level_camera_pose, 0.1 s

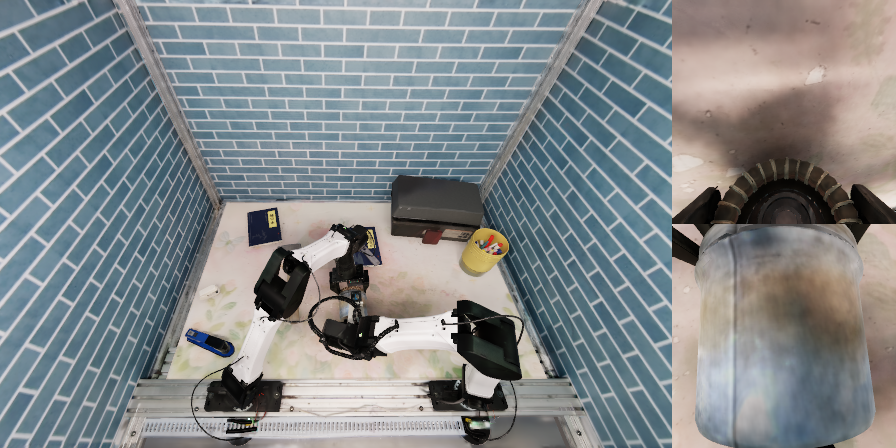R 64 851 301, -2 83 56, 100 0 2, 24. L 62 854 415, 21 94 -26, 98 -21 3, 77. Camera 897, 1 77 64, 100 -1 0
R516713325498583556600500502024 L516713354521594474598479503077

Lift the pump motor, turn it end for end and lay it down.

R514710328497577564600504500000 L518709355528593476596471499035
